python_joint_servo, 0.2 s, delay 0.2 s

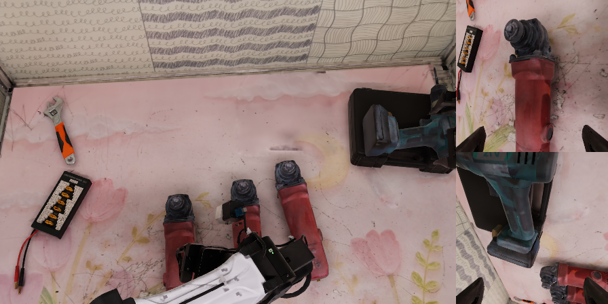R joints -11 119 123 -79 -16 80, 455 -339 207, 30 23 -93, -95 1 -31, 92. L joints -59 110 81 -76 -42 -60, 254 105 111, 45 50 -73, 7 -84 -54, 88. Camera 59 60 899, 46 0 -89, 0 -100 0
right.servo_j([-0.187, 2.081, 2.155, -1.373, -0.286, 1.392])
right.gripper.move(0.092)
left.servo_j([-1.022, 1.920, 1.415, -1.327, -0.732, -1.054])
left.gripper.move(0.088)

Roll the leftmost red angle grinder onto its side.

right.servo_j([-0.189, 2.100, 2.143, -1.386, -0.276, 1.388])
right.gripper.move(0.093)
left.gripper.move(0.089)
